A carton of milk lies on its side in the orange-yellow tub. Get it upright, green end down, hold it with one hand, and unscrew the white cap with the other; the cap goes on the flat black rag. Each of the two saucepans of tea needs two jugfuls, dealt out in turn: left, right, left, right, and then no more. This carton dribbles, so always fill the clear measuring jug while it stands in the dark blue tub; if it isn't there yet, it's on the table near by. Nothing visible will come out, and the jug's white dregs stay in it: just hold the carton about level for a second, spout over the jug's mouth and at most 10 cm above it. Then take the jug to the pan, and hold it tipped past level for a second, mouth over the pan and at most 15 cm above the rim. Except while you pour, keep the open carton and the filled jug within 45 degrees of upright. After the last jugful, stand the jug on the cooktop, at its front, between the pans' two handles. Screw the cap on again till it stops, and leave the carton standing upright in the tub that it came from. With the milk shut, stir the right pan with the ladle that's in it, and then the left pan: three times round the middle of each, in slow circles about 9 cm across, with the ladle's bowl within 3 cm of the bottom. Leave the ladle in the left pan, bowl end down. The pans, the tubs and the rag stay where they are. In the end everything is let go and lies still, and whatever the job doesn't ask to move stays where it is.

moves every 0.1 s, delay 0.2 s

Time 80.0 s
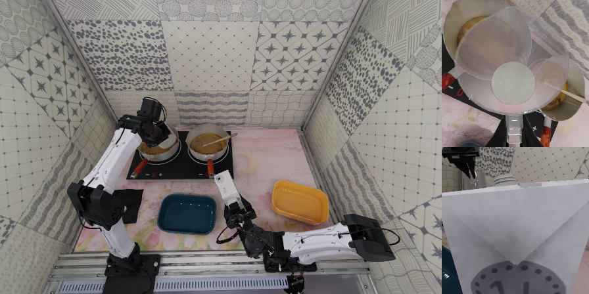C551 R511669327466503594590472533050 L437661396503584554575463554012

L509490529497495453490
L516476521500500446490
L515469514501502443490
L512465516504504441490
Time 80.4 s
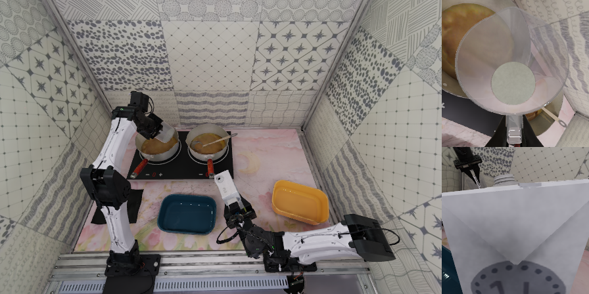C551 R511669327466503594590472533050 L431663408527581552549442565012

L507468515505505442490
L503474511504506442490
L500480505503506447490
L498477501504506452490
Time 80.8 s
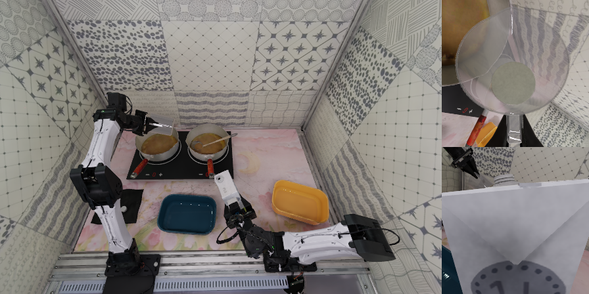C551 R511669327466503594590472533050 L427659412562556555510425565012

L500476498505505465490
L502475495506504476490
L506469495507504486490
L508467495508504491490
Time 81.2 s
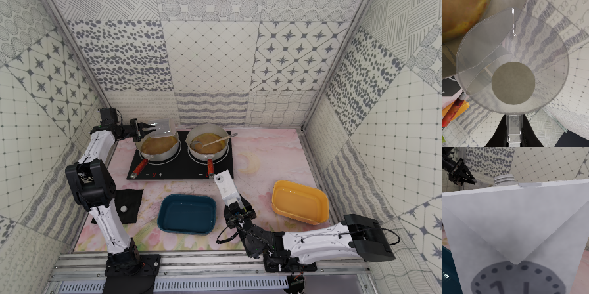C551 R511669327466503594590472533050 L423666413577533555480431569012

L507467495508504494490
L507471494507504496490
L506475493506504496490
L506477493505504497490
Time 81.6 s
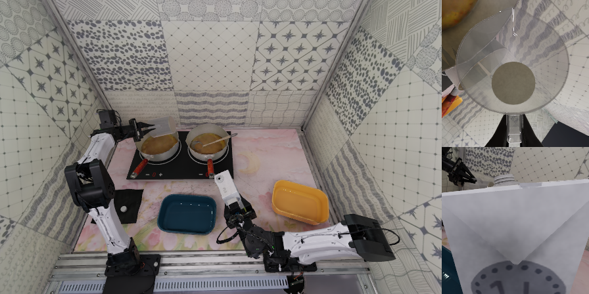C551 R511669327466503594590472533050 L423663414578528556477430567012

L505480494504503497490
L504486496503502498490
L502493499
hold
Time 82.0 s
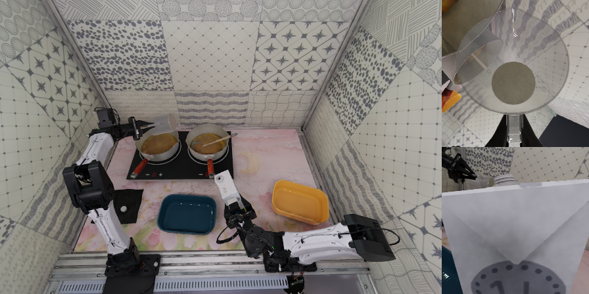C551 R511669327467503594590472533050 L425657412580523555476428565012

L500503501
L500504501
L500504501
L500504501
L500504501
L500504501
L500504501
L500504501
L500503501
L499503501
L499503501
L499503501
L500502501
L499502501
L499502501
L499502501
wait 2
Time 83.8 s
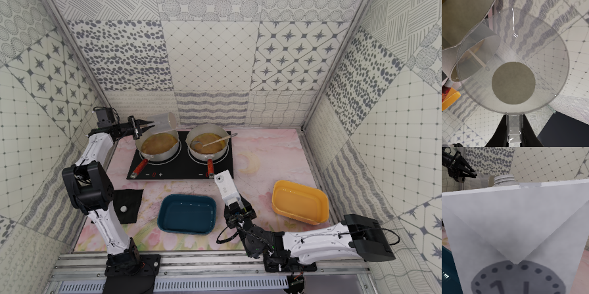C551 R511669327466503594590472533050 L425657412581523555476428565012

L500512497497499512490
L499523494493498524490
L500523491493499544490
L501521489493501559490
L502516486494502567490
L496514483493502570490
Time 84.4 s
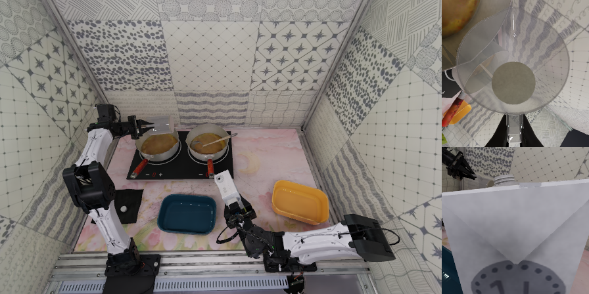C551 R511669327466503594590472533050 L425659413567547557498424565012

L491513479493501569490
L486509478494500567490
L494508463493505556490
L502505452492510545490
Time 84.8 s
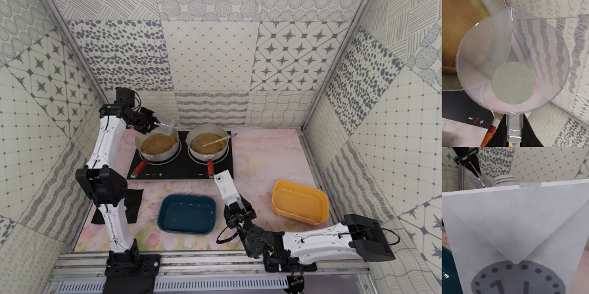C551 R511669327466503594590472533050 L432657410528578555547438564012

L511501435490515531490
L517490420490519521490
L521479416494521515490
L523477418496523513490
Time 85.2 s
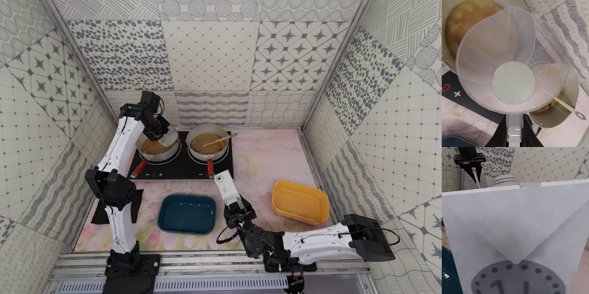C551 R511669327466503594590472533050 L441662394508590542574466558012

L523487422500525512490
L522496427503527512490
L519505429508530512490
L519504437515533510490
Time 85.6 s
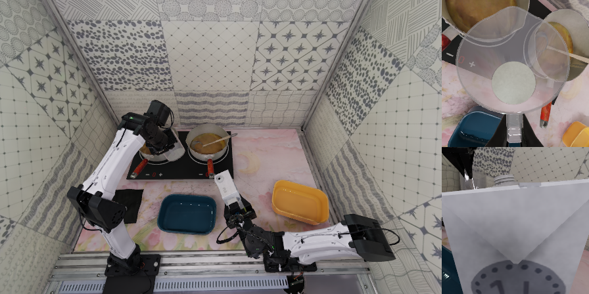C551 R511669327466503594590472533050 L452658368511592537590474536012

L517509441521536508490
L515512445525538506490
L514517449528539505490
L515518453530540504490
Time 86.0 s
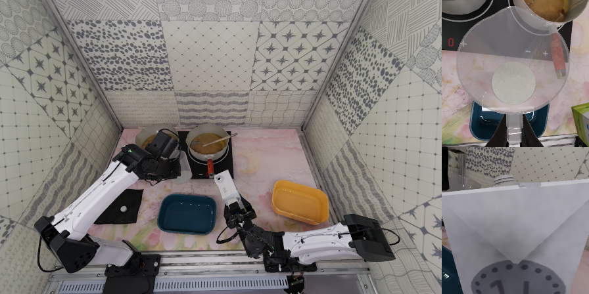C551 R511669327466503594590472533050 L459665342520589541598480496012

L518518459530539502490
L520518463529537500490
L520522474525529498490
L519526482521523497490
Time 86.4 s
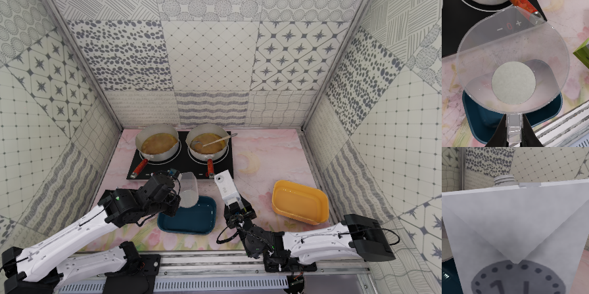C551 R511669327466503594590472533050 L463677322539580546585489449012

L514535495515512496490
L511541502511506495490
L507539506508501496490
L506535507506500496490
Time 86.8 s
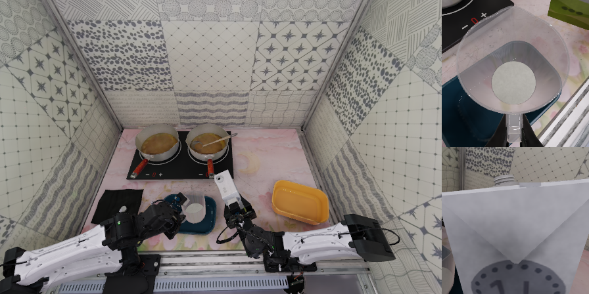C551 R511669327466503594590472533050 L466693315548575546572496431012

L505519507506499496490
L503511507505499497490
L502502505504499498490
L500501504503499500490
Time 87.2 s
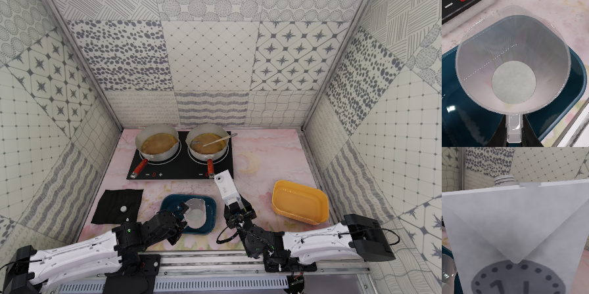C551 R511669327466503594590472533050 L466705315549574547571497430012

L499500503
L498501504
L498500504
L498500503
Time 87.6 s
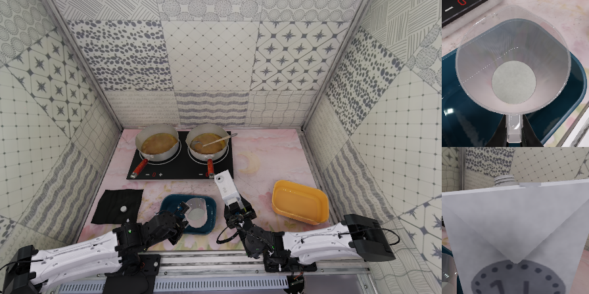C551 R511669327466503594590472533050 L466705315550573547571497430012

L498500502
L498500503
L498500502
hold
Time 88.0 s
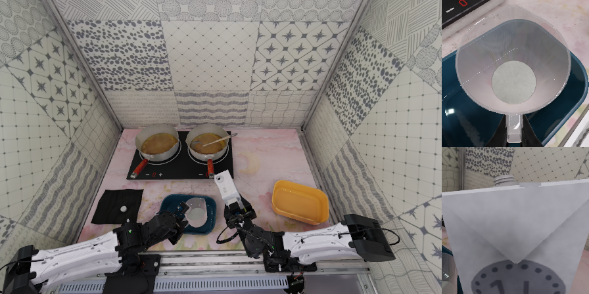C551 R511669327466503594590472533050 L466705315549572548572498430012

hold
hold
hold
hold
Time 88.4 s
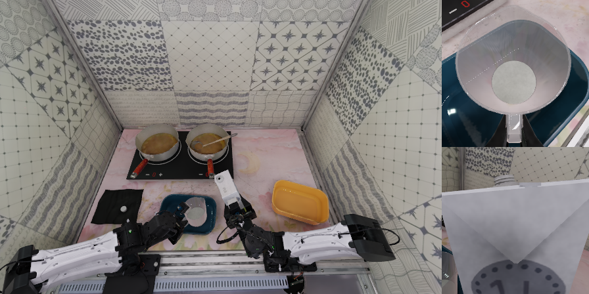C551 R511669327466503594590472533050 L466705316549572549572499431012

R497504500501498495490 L500501500500500500523
R493508499502497491490 L500501500499500500523
R487520498503494480490 L500501500499500500519
R481531497504491472490
R478539497505490463490 L489500493498499503500
